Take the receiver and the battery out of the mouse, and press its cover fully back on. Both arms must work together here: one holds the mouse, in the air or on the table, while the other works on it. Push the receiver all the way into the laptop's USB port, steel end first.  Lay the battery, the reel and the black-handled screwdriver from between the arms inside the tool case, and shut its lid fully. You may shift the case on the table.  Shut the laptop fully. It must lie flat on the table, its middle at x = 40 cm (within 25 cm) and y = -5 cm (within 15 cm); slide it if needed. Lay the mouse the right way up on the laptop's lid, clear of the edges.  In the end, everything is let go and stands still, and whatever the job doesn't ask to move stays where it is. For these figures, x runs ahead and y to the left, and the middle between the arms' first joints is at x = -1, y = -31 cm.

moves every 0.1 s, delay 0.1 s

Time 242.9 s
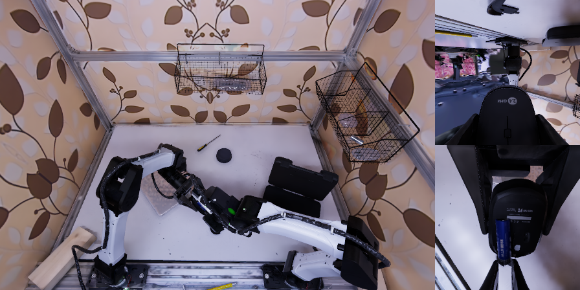C550 R488686328459582540565495576011 L484686336574528439564498577057

R534485493500499493500
R545494496500498488500 L497505501
R555505498500497483500 L496506501502501502490
R550514495497497482500 L497505502
R558529488494496475500 L497503504
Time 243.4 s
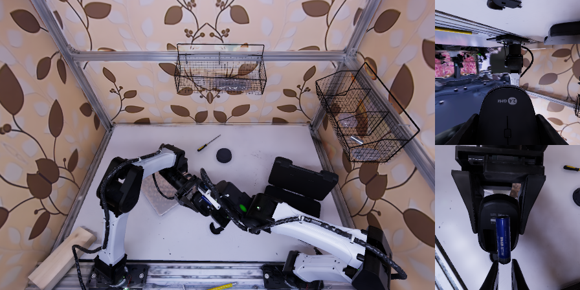C550 R493677331455577546565492575011 L485685335573528438565498576057

R566541483491495470500 L497501504
R562542480489497471500 L498500503
R568545477488496469500 L499500503
R556541474487496473500 L499500503
R551540474487497475500 L499500503
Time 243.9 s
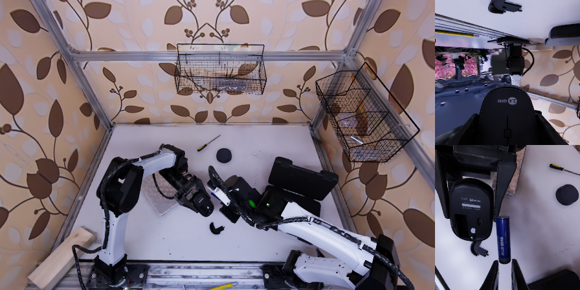C550 R503678335462578550563482576011 L485686335573529438565497576057

R557540473487497473500
R568543475487497470500
R565542474487498472500
R568542473486497470500
R555538470485497474500
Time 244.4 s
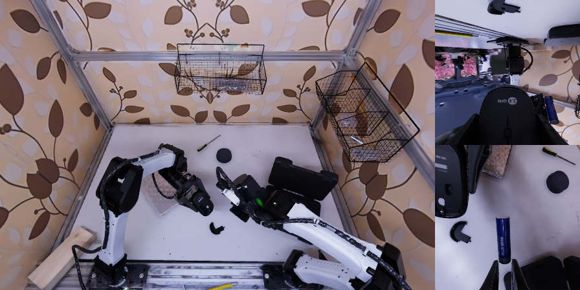C550 R512682337471581552560473576011 L484686335573529438565497576057

R548536469484498476500
R555538469485497475500
R565541470485497472500
R562539469484498473500
R563539467484497472500
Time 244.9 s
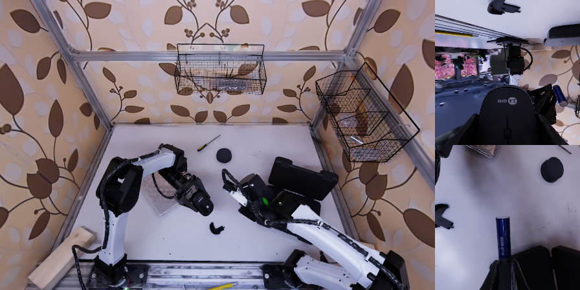C550 R522686339480582553556465575011 L484686335573529438565497576057

R550535465483496476500
R559538465483497475500
R565539466484497474500
R557537464483497476500
R557537464483496476500
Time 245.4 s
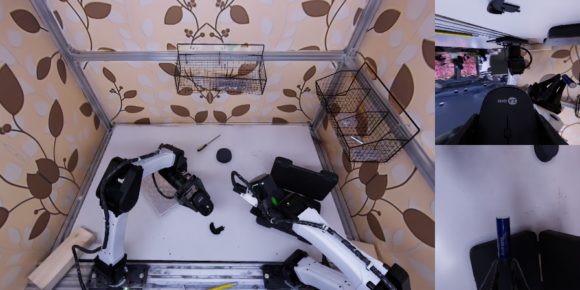C550 R535689341492583555550455574011 L484686335574529439565497576057

R542532463483495480500
R551536462484497481500
R555536462486497482500
R562538463488498482500
R544535463485496485500
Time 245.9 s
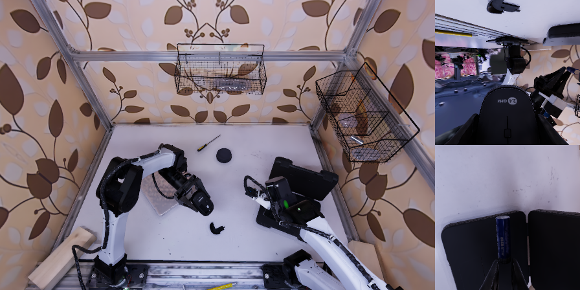C550 R550692341504580560545445570011 L484686335574528439565497576057

R538536463485493487500
R538537465486493488500
R546543463487495489500
R527538463485493492500
R518540468485490496500
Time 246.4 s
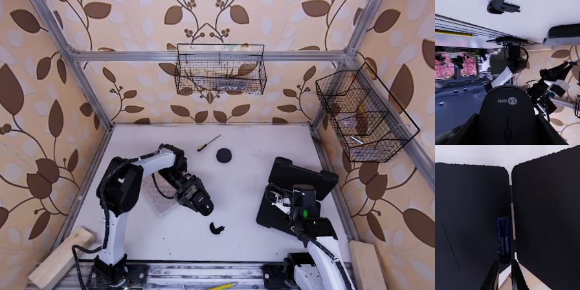C550 R571695340520572566540432562011 L484686335574528439565497576057

R513543471484488499500
R518548469484491501500
R504543471484490503500
R491543476484488507500
R485546477483488510500
